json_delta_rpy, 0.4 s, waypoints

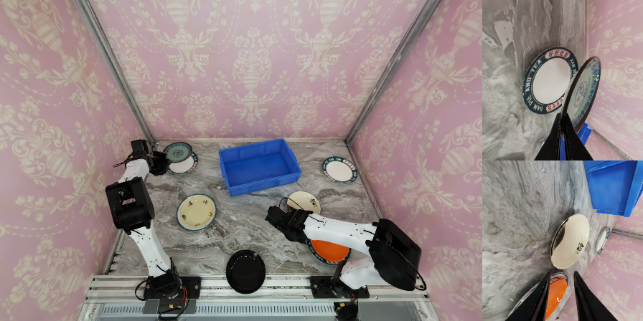R 237 -184 73, 58 -36 -73, 64 -36 68, 35. L 516 404 103, 65 -26 -71, 67 -23 70, 6. Camera -115 51 893, 63 0 -78, 0 -100 0

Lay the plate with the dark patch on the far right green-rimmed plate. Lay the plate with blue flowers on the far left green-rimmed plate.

{"right": {"position": {"x": 5.5, "y": -2.7, "z": -26.1}, "rotation": {"roll": 0.1, "pitch": -0.1, "yaw": 0.0}, "grip": 0.38}, "left": {"position": {"x": -0.9, "y": 3.8, "z": -28.6}, "rotation": {"roll": 0.7, "pitch": -0.4, "yaw": 0.0}, "grip": 0.00}}
